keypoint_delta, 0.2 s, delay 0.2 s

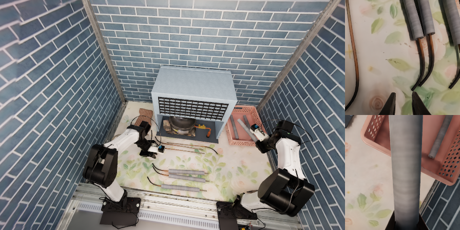R 507 729 378, 8 92 38, 89 -24 38, 20. L -107 812 352, 45 88 -17, -30 -3 -95, 22. Camera 906, 0 77 64, 100 0 0

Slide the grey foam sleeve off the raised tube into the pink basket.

R510502572497503486492514468 L511506479487507509487506499
